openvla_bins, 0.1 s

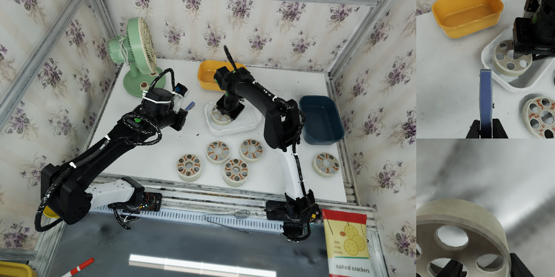R 89 -98 996, -3 45 89, 79 56 -25, 42. L -91 -97 839, 44 -25 86, 83 49 -28, 10. Camera 894, 0 -49 -87

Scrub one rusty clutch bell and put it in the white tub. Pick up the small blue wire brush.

128 128 128 128 128 128 0 128 128 128 128 128 128 0
